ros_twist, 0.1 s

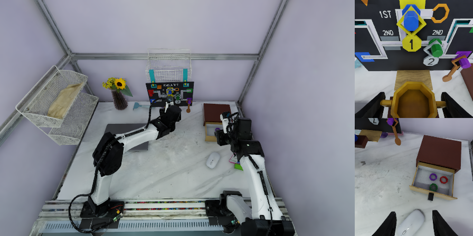R 297 -285 234, 72 15 -68, 20 -98 0, 47. L 484 -28 203, 93 -2 -36, -1 -100 4, 70. Camera -130 -54 881, 63 -1 -78, -1 -100 1

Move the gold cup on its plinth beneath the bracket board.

right_twist: {linear: {x: 0.000, y: 0.000, z: 0.000}, angular: {x: 0.00, y: 0.00, z: 0.00}}
right_gripper: {position: 0.048}
left_twist: {linear: {x: 0.004, y: 0.008, z: -0.004}, angular: {x: 0.00, y: 0.00, z: 0.00}}
left_gripper: {position: 0.030}
